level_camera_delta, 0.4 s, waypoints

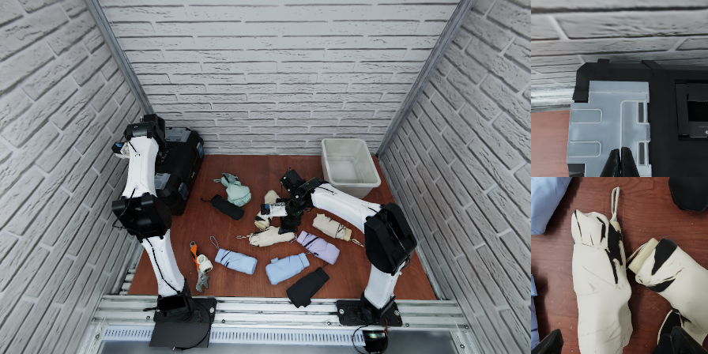R 46 755 380, -45 89 -4, -13 -2 99, 83. L -452 608 524, -57 82 12, 8 -9 99, 0. Camera 861, -1 78 62, 100 1 0

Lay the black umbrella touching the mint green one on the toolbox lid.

R500508490498490492499 L489500507498503499500
